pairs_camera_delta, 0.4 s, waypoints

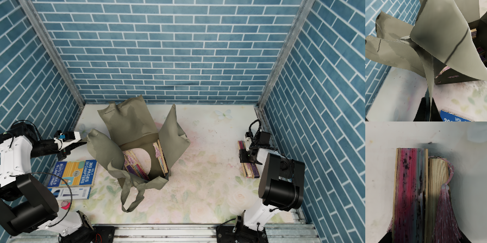R 326 180 978, -1 20 98, 100 -2 1, 54. L -398 84 759, 69 -7 72, 32 92 -22, 5. Camera 880, 1 -64 -77

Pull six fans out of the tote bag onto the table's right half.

R: position x=-6 y=-2 z=+0 rotation rx=+0.7 ry=-2.0 rz=+0.0 grip=-40 | L: rotation rx=+0.0 ry=-0.1 rz=+0.1 grip=-2
